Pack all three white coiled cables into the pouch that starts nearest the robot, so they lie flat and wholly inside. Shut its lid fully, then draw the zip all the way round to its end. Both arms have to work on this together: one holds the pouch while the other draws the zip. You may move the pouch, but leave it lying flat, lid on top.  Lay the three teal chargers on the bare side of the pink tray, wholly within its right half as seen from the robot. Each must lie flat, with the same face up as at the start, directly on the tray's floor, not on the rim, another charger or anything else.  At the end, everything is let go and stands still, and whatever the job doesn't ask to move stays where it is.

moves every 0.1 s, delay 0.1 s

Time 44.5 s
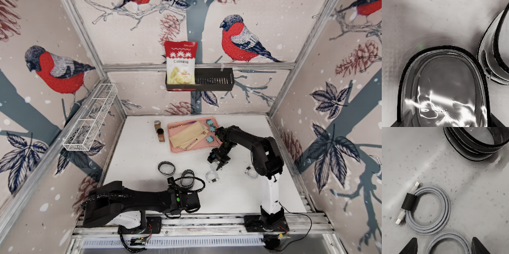C550 R528712350457582463438502578051 L477717306495591542595492529072

hold
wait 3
R497503501501501500495
R494507500502501500495
R489513495502501500492
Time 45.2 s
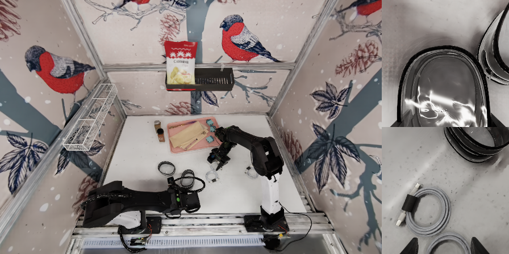C550 R527712350456582463437501578047 L477717306495591542595492529072

R487517490501501500492
R490514492501502500494
R490512496501502501493
R492511499502503501494
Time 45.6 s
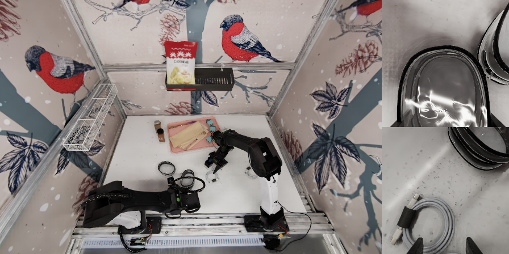C550 R524717346458582462436503577038 L477717306495591542595492529072

R493509499502502501500
R495510498
R496510501
R498511501
